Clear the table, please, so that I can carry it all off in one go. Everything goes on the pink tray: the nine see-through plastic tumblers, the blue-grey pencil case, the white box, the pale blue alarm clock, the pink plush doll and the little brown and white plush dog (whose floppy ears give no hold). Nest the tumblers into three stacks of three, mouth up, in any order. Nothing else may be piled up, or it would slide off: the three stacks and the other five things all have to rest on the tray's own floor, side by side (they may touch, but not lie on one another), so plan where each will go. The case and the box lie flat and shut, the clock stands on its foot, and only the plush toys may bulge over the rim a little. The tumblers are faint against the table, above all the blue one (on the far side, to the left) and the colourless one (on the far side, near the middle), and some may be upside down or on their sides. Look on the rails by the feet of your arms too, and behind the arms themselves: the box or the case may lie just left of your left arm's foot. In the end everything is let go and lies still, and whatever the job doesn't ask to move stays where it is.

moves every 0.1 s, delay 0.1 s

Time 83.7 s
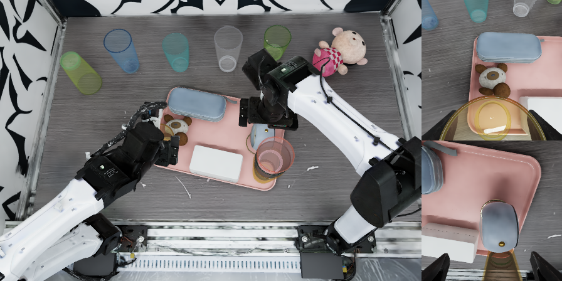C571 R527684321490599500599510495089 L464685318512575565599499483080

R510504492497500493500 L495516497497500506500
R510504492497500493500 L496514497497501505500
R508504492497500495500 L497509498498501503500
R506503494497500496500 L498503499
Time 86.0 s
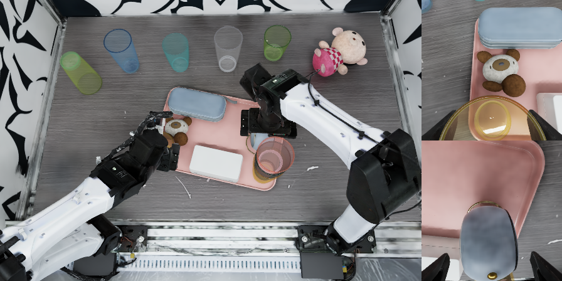C571 R529696318497600497600503495089 L461699318507578563598505483080

R498516502 L502506504501500499500
R499515501 L501504503
R499512501 L502501503
R499509500500499501500 L501502503
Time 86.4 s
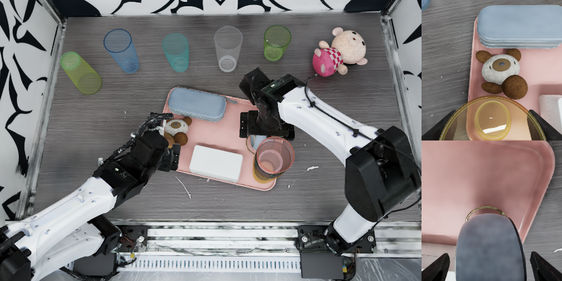C571 R529700319496600498600503496089 L461701318508577563598504483080

R499506500 L501502502
R500505500 L500503502
R500505499 L500503501
R500506499 L500503501
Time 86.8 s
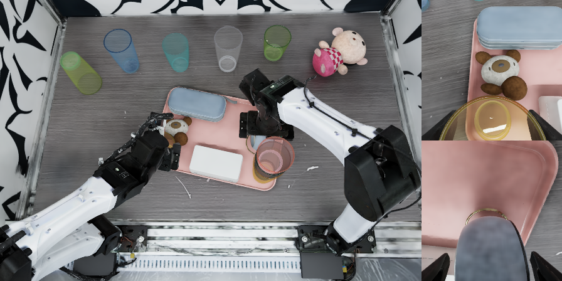C571 R529701319496600498600504496089 L461701318508577564598504483080

R500505499499499500494 L500503501500500500514
R500503500499499500494 L500502502500500500511
R500501500500499500488 L500502501500500500508
R500500500500500500488 L500503500
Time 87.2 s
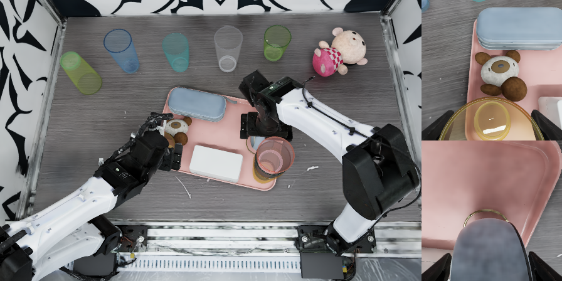C571 R529703319497600497600503496081 L462701319508576564598504482089

R500500500500500500488 L496500495497500503500
R500500500500500500488 L492496490494500505500
R500500500500500500488 L491483489493500505500
R500500500500500500488 L493466492495500504500
